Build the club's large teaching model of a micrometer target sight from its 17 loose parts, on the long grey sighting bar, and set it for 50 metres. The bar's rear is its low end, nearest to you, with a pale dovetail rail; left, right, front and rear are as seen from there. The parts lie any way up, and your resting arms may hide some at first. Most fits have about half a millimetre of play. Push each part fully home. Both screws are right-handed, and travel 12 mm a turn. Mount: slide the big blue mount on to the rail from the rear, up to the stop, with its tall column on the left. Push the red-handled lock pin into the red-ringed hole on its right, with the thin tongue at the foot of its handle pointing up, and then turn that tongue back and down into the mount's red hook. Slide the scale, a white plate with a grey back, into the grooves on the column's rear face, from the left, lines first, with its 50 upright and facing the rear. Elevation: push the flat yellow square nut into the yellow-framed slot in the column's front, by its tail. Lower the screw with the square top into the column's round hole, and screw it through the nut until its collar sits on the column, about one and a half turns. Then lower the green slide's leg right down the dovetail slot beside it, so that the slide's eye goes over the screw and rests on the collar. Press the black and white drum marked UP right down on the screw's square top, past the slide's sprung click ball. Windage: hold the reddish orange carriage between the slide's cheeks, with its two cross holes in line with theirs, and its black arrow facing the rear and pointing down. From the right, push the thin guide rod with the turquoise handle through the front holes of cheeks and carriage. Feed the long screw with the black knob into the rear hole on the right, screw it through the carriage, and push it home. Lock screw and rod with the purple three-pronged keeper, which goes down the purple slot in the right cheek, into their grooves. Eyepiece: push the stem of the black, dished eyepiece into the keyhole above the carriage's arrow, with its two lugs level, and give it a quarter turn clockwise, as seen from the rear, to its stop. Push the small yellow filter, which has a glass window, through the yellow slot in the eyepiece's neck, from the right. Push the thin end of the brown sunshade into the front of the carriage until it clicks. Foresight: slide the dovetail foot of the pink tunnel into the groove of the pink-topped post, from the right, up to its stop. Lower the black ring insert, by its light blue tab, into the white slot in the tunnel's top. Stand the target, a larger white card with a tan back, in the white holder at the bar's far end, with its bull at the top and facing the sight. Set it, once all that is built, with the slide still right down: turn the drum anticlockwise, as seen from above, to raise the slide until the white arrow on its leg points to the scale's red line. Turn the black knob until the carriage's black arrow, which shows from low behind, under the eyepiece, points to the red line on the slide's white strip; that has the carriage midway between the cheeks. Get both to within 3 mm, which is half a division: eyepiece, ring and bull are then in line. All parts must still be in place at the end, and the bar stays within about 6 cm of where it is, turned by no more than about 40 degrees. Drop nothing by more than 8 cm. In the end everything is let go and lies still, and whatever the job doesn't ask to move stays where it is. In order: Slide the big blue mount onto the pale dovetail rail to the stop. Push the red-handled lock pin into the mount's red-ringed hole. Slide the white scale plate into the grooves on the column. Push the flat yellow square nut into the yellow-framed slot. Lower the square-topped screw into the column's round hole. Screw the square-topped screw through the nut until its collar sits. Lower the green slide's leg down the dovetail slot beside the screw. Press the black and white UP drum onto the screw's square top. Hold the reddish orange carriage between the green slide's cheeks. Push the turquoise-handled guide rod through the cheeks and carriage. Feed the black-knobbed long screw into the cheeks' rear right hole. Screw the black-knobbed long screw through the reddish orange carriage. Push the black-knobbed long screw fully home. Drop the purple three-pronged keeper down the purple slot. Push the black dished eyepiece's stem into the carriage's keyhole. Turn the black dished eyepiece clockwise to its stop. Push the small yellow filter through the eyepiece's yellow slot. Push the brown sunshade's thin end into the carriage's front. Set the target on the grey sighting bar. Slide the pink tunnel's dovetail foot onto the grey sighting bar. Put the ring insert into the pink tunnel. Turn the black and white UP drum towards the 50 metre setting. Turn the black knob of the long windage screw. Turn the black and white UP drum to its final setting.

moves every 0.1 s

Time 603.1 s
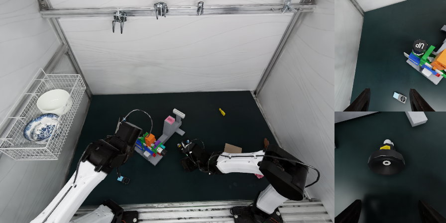C551 R526717348474580554587495549082 L450659337476571567596528505060

R480464523512504514500
R485470518510503511500
R490477513507502509500
R493483509505501506500
R496491505503500504500
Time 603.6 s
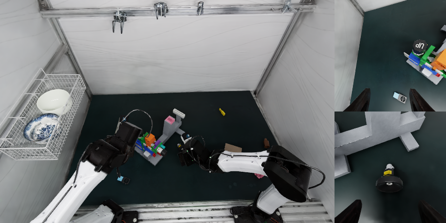C551 R522709353468573561589500546082 L450659337476571567596528505060

R498498501
hold
R501502498
R501503498
R501503498
R501503498
R501503498
R501503498
R501503498
R501503498
R500507501
R498512505
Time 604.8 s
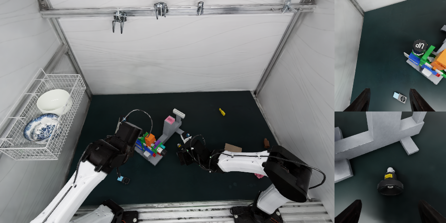C551 R521708354466571562589502546082 L450659337476571567596528505060

R497516508499500498500
R495520509
R495516508
R492509509
R491505510
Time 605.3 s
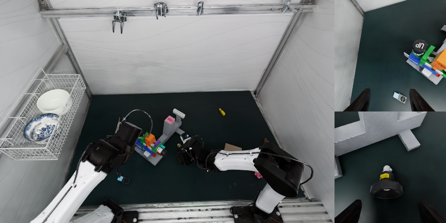C551 R522714355469573561589500545082 L450659337476571567596528505060

R490506510
R491507509
R491508509
R491507510
R491506508
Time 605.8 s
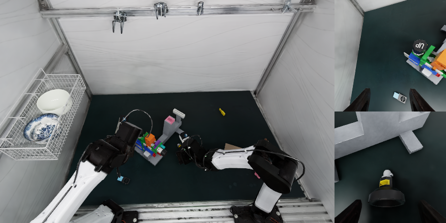C551 R520716358469572562589500545082 L450659337476571567596528505060

R493504506
R493502504
R494502504
R494502504
R494502503
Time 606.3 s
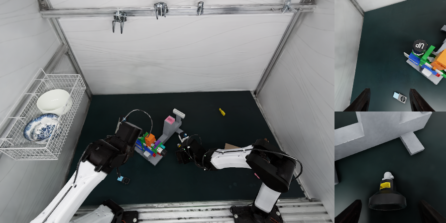C551 R519716358468572562589500545082 L450659337476571567596528505060

R496502503
R498502501
hold
hold
hold
